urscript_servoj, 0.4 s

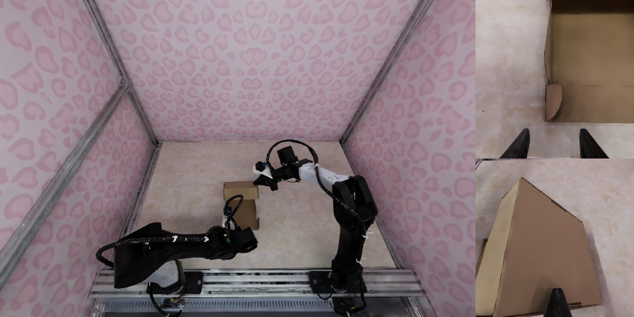R joints 22 115 81 -27 -51 -53, 373 -14 125, -1 83 -55, 100 -1 -2, 0. L joints -69 82 36 -29 -38 -65, 186 109 54, 64 4 -77, 5 -100 -1, 47. Camera -113 73 892, 63 0 -77, 0 -100 0
servoj([0.3757, 2.0007, 1.4125, -0.4720, -0.8817, -0.9306]) # right
rq_move(255) # right
servoj([-1.2020, 1.4320, 0.6249, -0.4979, -0.6564, -1.1408]) # left
rq_move(126) # left

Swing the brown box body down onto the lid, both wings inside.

servoj([-1.1832, 1.4499, 0.6193, -0.4586, -0.6486, -1.1149]) # left
rq_move(129) # left
